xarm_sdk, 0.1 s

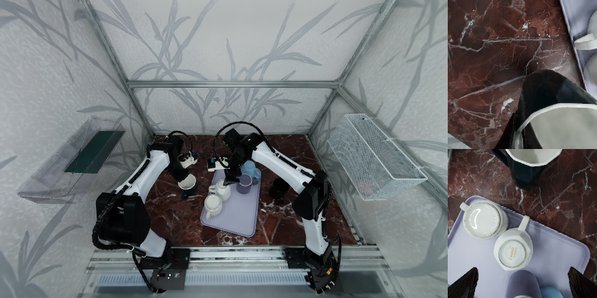R 306 59 181, -7 46 -89, 98 19 2, 94. L 315 261 139, 10 -6 -99, -65 -76 -2, 6. Camera -49 60 799, 64 0 -77, 0 -100 0
right.set_servo_cartesian([306.2, 58.6, 181.0, 178.6, -27.5, 101.5])
right.set_gripper_position(850)
left.set_servo_cartesian([314.9, 260.9, 139.5, -179.0, -6.5, -40.4])
left.set_gripper_position(55)

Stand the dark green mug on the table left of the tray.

right.set_servo_cartesian([300.7, 43.6, 148.1, 180.4, -20.1, 109.0])
right.set_gripper_position(848)
left.set_servo_cartesian([315.5, 261.5, 141.1, -179.1, -6.8, -39.9])
left.set_gripper_position(0)
